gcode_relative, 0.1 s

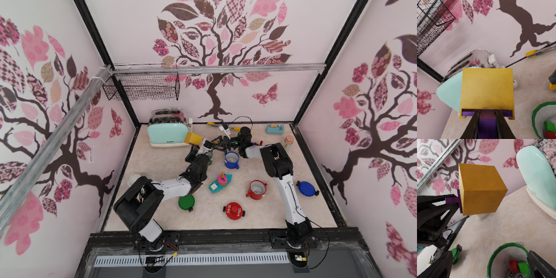R 450 36 132, -15 99 2, 81 14 -58, 84. L 386 134 196, 98 17 -12, 6 -79 -60, 15. Camera -139 68 879, 65 0 -76, -2 -100 -1

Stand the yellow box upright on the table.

T1 G91 G1 X-0.4 Y0.4 Z0.6 A0.1 B-0.1 C-0.2 S85.0
T2 G91 G1 X1.6 Y15.6 Z-2.2 A8.2 B5.2 C1.1 S0.0
